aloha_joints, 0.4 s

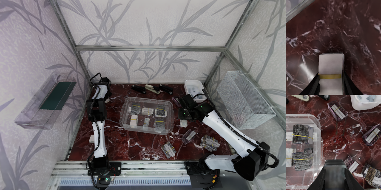R joints 29 75 69 -61 17 34, 278 -200 187, 46 -7 -88, -14 -99 0, 31. L joints 6 144 125 -55 -17 -45, 544 408 17, 24 31 -92, 80 -60 1, 45. Camera -120 76 883, 63 -1 -77, -1 -100 1
[0.108, 2.519, 2.181, -0.953, -0.290, -0.783, 0.48, 0.514, 1.317, 1.208, -1.072, 0.300, 0.596, 0.34]

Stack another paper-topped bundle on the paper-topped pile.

[0.109, 2.514, 2.277, -1.073, -0.292, -0.782, 0.00, 0.514, 1.317, 1.208, -1.072, 0.300, 0.596, 0.24]
